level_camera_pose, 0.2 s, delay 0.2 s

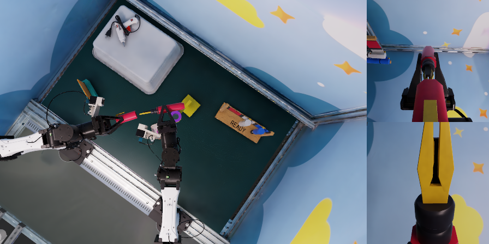R -67 1046 121, -14 4 99, -1 -100 4, 26. L -225 1044 82, 96 0 29, -1 -100 3, 27. Camera 1471, 0 100 7, 100 0 0
R483762280486504599499400504026 L444761270596500529499400503027

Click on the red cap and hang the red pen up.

R480762280483504598499400504000 L444762271596500529499400503000
